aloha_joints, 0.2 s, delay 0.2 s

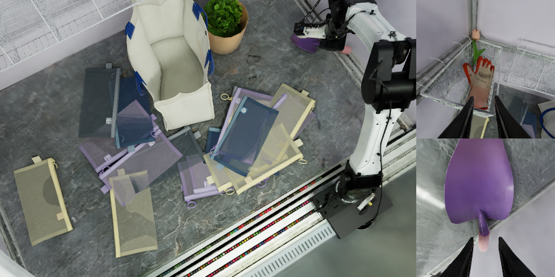R joints -25 125 95 -50 9 -75, 404 -528 32, 9 -23 -97, 73 -65 22, 42. L joints 22 104 120 -40 10 -5, 502 471 405, 89 17 -42, 25 -96 15, 35. Camera 102 87 1010, 22 -13 -97, -51 -86 0
[0.379, 1.815, 2.094, -0.695, 0.169, -0.095, 0.36, -0.444, 2.180, 1.664, -0.867, 0.149, -1.304, 0.44]

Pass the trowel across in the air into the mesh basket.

[0.412, 1.626, 1.862, -0.530, 0.198, 0.048, 0.36, -0.441, 2.197, 1.625, -0.803, 0.148, -1.308, 0.38]
